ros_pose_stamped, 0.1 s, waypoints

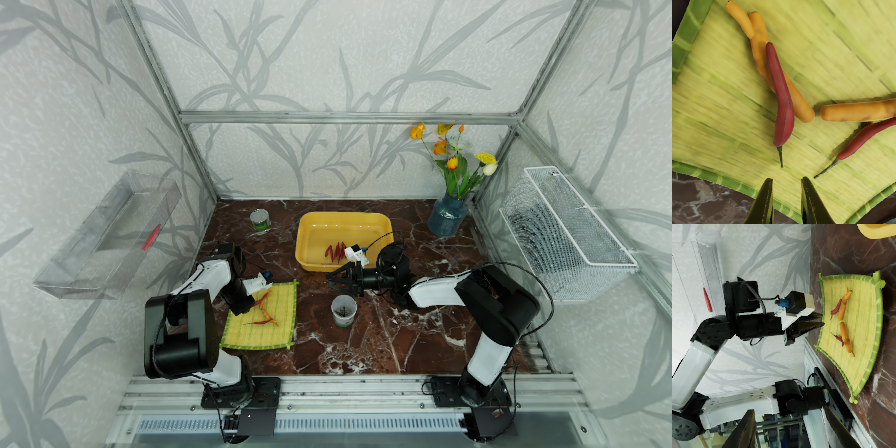R 251 66 166, 0 99 -13, -2 -13 -99, 43. L 223 340 48, -1 0 -100, -76 -65 1, 18. Camera -128 59 868, 64 -1 -76, 0 -100 0
right_pose: {position: {x: 0.2506, y: 0.0661, z: 0.1662}, orientation: {x: -0.751, y: 0.008, z: 0.007, w: 0.660}}
right_gripper: {position: 0.0429}
left_pose: {position: {x: 0.2227, y: 0.3400, z: 0.0479}, orientation: {x: 0.907, y: -0.421, z: -0.006, w: 0.001}}
left_gripper: {position: 0.0182}

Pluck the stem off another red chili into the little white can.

right_pose: {position: {x: 0.2511, y: 0.0657, z: 0.1658}, orientation: {x: -0.753, y: 0.006, z: 0.007, w: 0.658}}
right_gripper: {position: 0.0436}
left_pose: {position: {x: 0.2276, y: 0.3409, z: 0.0319}, orientation: {x: 0.907, y: -0.422, z: -0.001, w: -0.002}}
left_gripper: {position: 0.0190}
